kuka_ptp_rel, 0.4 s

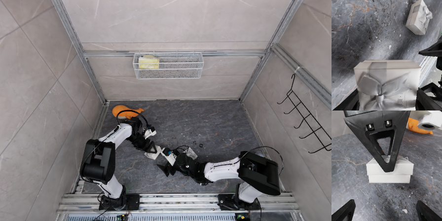R joints 67 95 34 33 9 6, 195 79 101, 50 73 -46, 83 -56 -1, 90. L joints -11 95 61 -60 37 21, 247 154 101, -17 -58 -79, -45 -67 59, 73. Camera -122 67 901, 64 0 -76, 0 -100 0

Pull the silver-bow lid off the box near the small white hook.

R: PTP_REL {A1 0.02, A2 0.06, A3 0.16, A4 -0.22, A5 0.07, A6 0.05}
R: GRIP(89.7)
L: GRIP(70.0)
